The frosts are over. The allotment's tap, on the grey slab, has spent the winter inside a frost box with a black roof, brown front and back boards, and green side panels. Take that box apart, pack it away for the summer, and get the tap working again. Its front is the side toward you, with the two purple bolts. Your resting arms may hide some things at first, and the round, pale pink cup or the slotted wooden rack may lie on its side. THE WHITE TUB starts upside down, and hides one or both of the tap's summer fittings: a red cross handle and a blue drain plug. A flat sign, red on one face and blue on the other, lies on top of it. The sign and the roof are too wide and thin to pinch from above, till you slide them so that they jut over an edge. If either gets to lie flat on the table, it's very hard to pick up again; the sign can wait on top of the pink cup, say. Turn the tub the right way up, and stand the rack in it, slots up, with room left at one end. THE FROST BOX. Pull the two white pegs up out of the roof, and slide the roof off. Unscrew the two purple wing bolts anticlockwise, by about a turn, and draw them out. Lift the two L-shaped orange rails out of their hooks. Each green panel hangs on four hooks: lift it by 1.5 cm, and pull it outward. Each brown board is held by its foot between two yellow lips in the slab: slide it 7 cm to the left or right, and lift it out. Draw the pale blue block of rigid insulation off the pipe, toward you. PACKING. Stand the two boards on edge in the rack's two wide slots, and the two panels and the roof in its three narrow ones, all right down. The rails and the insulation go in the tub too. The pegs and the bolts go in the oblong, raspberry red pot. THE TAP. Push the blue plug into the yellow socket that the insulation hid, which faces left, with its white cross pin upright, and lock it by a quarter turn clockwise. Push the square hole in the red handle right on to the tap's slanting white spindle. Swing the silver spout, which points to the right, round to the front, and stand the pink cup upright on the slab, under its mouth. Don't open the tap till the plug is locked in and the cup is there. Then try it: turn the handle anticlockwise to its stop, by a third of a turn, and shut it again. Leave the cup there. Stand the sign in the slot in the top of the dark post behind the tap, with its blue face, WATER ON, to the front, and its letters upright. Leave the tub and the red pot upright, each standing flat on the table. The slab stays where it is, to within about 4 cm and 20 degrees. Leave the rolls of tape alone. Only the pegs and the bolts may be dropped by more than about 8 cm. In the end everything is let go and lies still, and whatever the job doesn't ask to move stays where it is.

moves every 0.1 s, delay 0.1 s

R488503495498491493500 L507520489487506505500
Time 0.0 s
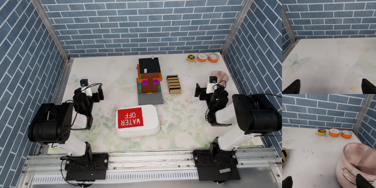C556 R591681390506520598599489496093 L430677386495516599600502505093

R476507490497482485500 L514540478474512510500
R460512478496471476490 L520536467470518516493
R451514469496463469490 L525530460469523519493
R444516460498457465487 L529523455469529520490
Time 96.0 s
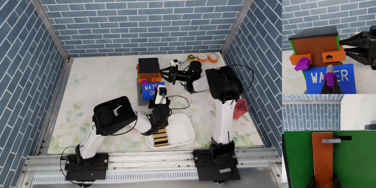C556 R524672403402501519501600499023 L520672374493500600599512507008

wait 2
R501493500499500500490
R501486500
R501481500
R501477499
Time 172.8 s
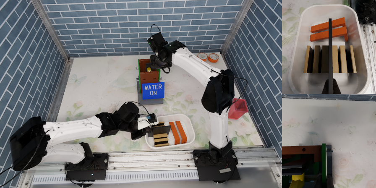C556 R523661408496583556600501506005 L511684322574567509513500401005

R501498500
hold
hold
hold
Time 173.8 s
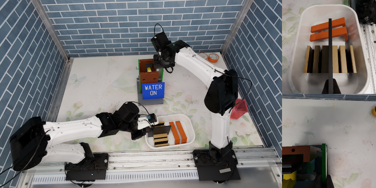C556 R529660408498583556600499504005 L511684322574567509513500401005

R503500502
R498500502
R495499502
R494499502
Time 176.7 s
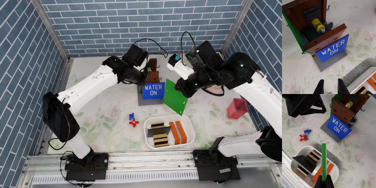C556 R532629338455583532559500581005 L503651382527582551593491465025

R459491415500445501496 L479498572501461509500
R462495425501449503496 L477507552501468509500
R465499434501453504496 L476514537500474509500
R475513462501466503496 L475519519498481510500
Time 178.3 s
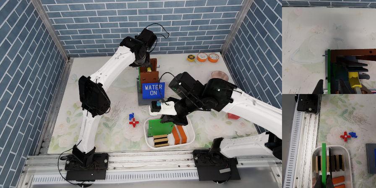C556 R520649318443582496490498599005 L496654406496582557600501506025

R497503496496498499496 L501496500
R497504496497499499496 L502497499
R498504497497499499496 L502497499
R499503499 L502497499
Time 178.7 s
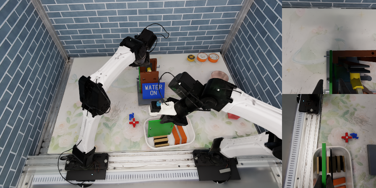C556 R519649317443582494489499599005 L496654406495581558600501507025

R500503500 L502497499
L502497499
L501497500
L501497500
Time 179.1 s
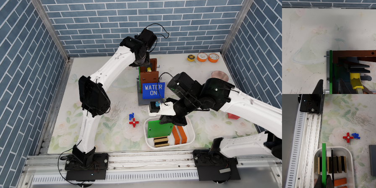C556 R519650317443582493488501599005 L496654406495581558600501507025

L501497500
L501498500
L501498500
L501498500
L501498500
L501498500
L501498500
L501498500
L501498500
L501498500
L501498500
hold
R498502501 L502503503501501498500
R497505502501499502496 L504509506503501497500
R498510502 L502519504
R497512502 L500526501500502500500
R497508502502499503496 L499524501499501501500
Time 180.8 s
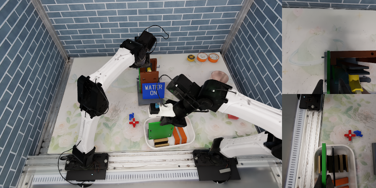C556 R520655316446584491489503599005 L497658406497581559600499506025

R497504502502499503496 L499519501
R496499502502499504496 L498511501
R496496502502499504496 L497507500
R497496501502499503496 L498503500
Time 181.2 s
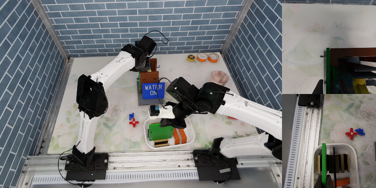C556 R520657317445583491488503599005 L497662407498581559600499506025

R497496501502499503496 L497503500
R497496501502499503496 L496505499
R497496501502499503496 L496505499
R497496501502499502496 L497504499
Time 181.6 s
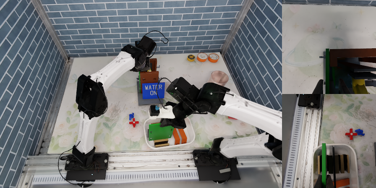C556 R520657317445583492488502599005 L497663406498581559600499506025

R498497501 L498501500
R498498500
R499498500
hold
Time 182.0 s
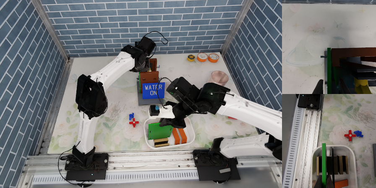C556 R519656317444582492488501599005 L497663406497581558600499505025

hold
hold
R499501501 L500500500499500500475
R498503501501500501496 L500500500499500500475
R499506501 L500500500499500500492
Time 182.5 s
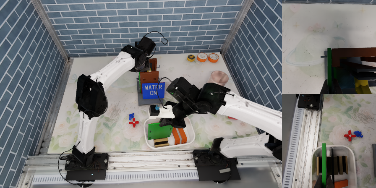C556 R519656317443582493488500599005 L496663407497581558600499505005

R501510500
R502509500 L501498499499500501500
R501506500 L501496500498500502500
R499503500 L501493500
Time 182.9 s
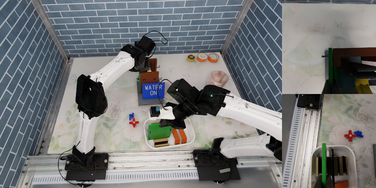C556 R519658317443582493487500599005 L496662406497581558600499505005

R499503500 L501496501
R500502501 L501504501498500501497
L502502501500500500497
L502502501
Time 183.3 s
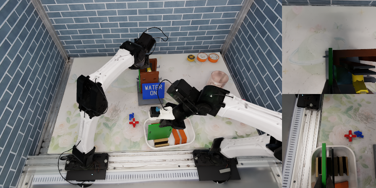C556 R519659317443582493487500599005 L496658406497582558600500505005

L502503501
L502503501
L502503501
L502503501
L502503501
L502502501
L502502501
L501502501
L501502501
L501502501
L501502501
L501502501
L500502501
hold
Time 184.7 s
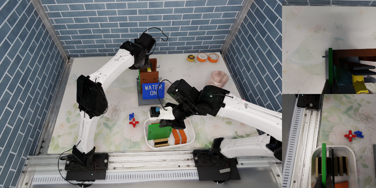C556 R519659317443582493487500599005 L496659406497581558600500505005

hold
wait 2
R498504501 L498501500
R497508502500500501496 L495500500
R498513502 L495500500
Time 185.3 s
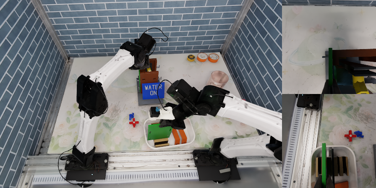C556 R519659317443582493487500599005 L496660406497581558600500505005

R498516501 L495496499
R499513500500500500496 L495494499
R500509500 L496493499
R499503499 L496493498
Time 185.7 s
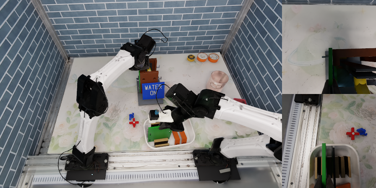C556 R519665317444582493487500599005 L496661407497582558600500506005

L496492498
L496492498
R499502501 L496493498
R499502501 L497493498
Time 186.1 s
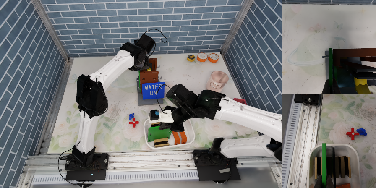C556 R520665317444582493487500599005 L496661407497582558600500505005

L497494498
R499502500 L498497498
R499502500
R499502500
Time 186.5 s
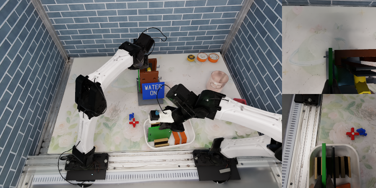C556 R520665317443582493487500599005 L495659406498581558600499505005

R499502500
R499502500
R499502500
R499502500
R499502500499500500514 L497500501
R499502500499500500510 L493500502501501500496
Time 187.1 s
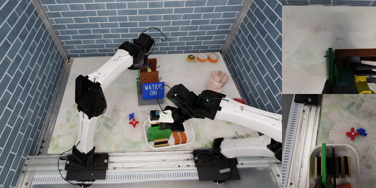C556 R519665317443582493487500599007 L495659406497581558600499505005

R505494497497500497507 L488500501
R513485493496500494500 L485500501
R515469499497504495500 L488498501
R515457505499507498500 L491498502501501498496
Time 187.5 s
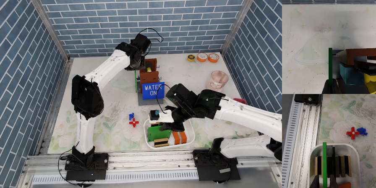C556 R520662317444583493488501599015 L489660405496582557600501506005

R528468515498518496507 L498498502
R542485521496528493507 L502499503
R559500529494541491513 L504500502
R568503534495548492510 L504500502
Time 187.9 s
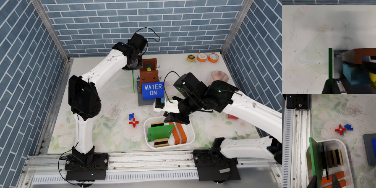C556 R526654324444583504506500600023 L488659405496582557600501506005

R573506537494553492514 L504500502
R574508539494556493510 L503499502
R572508539494556494514 L503499502
R572509538494556496510 L501499501
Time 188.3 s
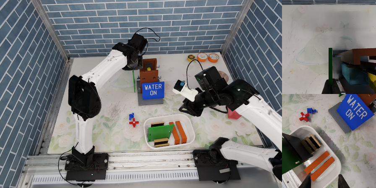C556 R547654339457585530558500581041 L488660406497582557600500505005

R566508533495551497512
R560507528495546497508
R544506521496535498507
R533504516498527499500
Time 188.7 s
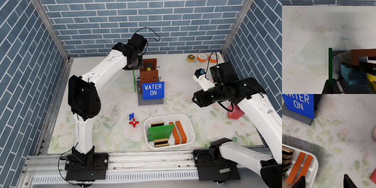C556 R569658352482588543593501537057 L489659406498581558600499505005

R523500510499519499500
R517499506500514499500
R511499503499509499500
R507499501499506499500
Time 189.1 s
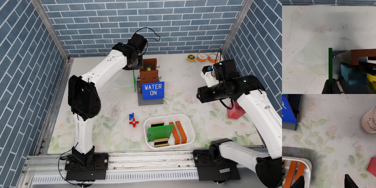C556 R573658355488588545597501523058 L489659406498581558600499505005

R504498499499504499500
R504498499
R504498499
R503498499
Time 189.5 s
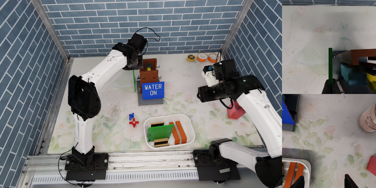C556 R574658355490589545598501521058 L489659406498581558600499505005

R503498499
R502497498
R501497498
R501497498
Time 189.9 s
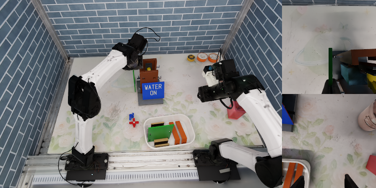C556 R574658355491589545598500520058 L489659406498581558600499505005

R500498499
hold
hold
hold
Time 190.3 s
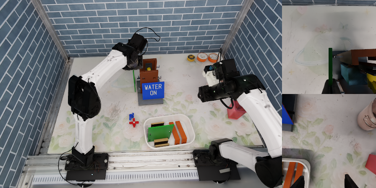C556 R575658355491589545598500519058 L489659406498581558600499505005

hold
L492499498499502501496
L483499496498504501496
L474490483496509501496
L470481473496514501496
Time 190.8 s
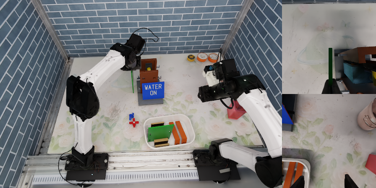C556 R575658355491589545598500519058 L485660405498583556600501503005

L477468454497522500496
L485463439497528500496
L505468427496534501496
L519476423496537501496
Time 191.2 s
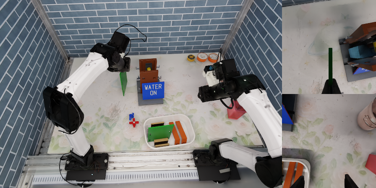C556 R575658355491589545598500519058 L475646388511582556598500482005

L534489421495539502496
L545497419493541503496
L552498422494544502496
L555496425496546501497
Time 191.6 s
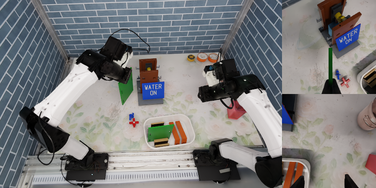C556 R575658355491589545598500519058 L487639364531583547583501445005

L560497429497549500496
L564497432499551499496
L568497445501549496496
L571496459504546494496
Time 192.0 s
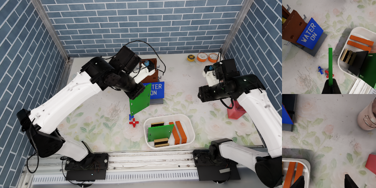C556 R575658355491589545598500519058 L505637343550583526546500411005

L559509469503535495496
L547520473502526496496
L530526476500516497496
L519530479498510499496
